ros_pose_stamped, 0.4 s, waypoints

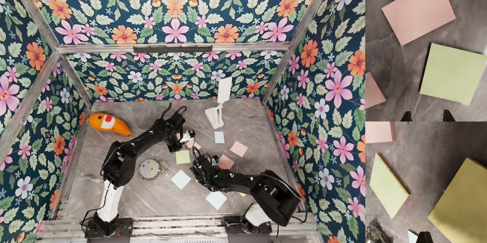R 252 -81 34, 50 36 -78, -58 -53 -62, 0. L 361 5 71, 9 -21 -97, -95 -32 -2, 30. Camera -111 -15 988, 57 -1 -82, -2 -100 0
right_pose: {position: {x: 0.2522, y: -0.0807, z: 0.0338}, orientation: {x: -0.860, y: 0.391, z: -0.164, w: 0.285}}
right_gripper: {position: 0.0000}
left_pose: {position: {x: 0.3613, y: 0.0048, z: 0.0705}, orientation: {x: 0.807, y: -0.579, z: 0.099, w: 0.061}}
left_gripper: {position: 0.0296}

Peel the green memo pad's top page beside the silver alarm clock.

right_pose: {position: {x: 0.2553, y: -0.0710, z: 0.0436}, orientation: {x: -0.813, y: 0.448, z: -0.192, w: 0.320}}
left_pose: {position: {x: 0.3304, y: -0.0125, z: 0.0603}, orientation: {x: 0.769, y: -0.628, z: 0.089, w: 0.079}}
left_gripper: {position: 0.0302}
